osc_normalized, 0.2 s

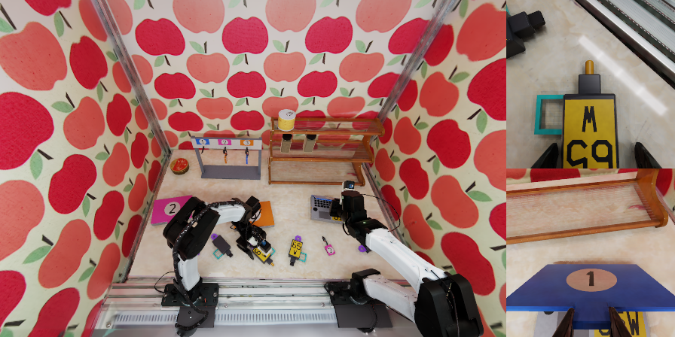R 316 -288 128, 78 -14 -61, -18 -98 0, 30. L 157 56 17, -41 -40 -82, -70 71 0, 65. Camera -131 77 889, 64 0 -77, -1 -100 0

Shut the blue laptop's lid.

[-0.001, 0.001, -0.002, 0.000, 0.000, 0.000, 1.00, 0.000, 0.000, 0.000, 0.000, 0.000, 0.000, -0.38]
